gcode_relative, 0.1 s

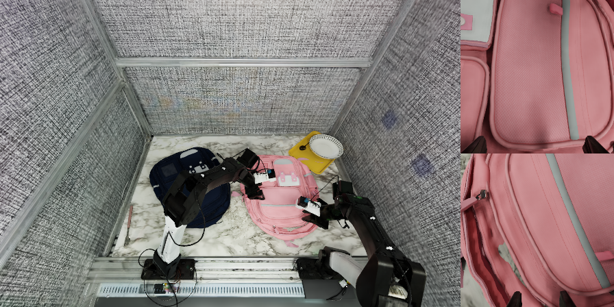R 185 -255 93, 23 49 -84, 94 -35 5, 29. L 302 -79 93, -7 -62 -78, -99 -5 13, 76. Camera -127 65 886, 64 0 -77, 0 -100 0

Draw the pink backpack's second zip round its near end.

T1 G91 G1 X-6.6 Y-0.2 Z1.5 A-0.3 B0.2 C-1.6 S28.0
T2 G91 G1 X0.8 Y-12.5 Z-2.3 A-0.9 B-0.9 C-3.9 S75.6
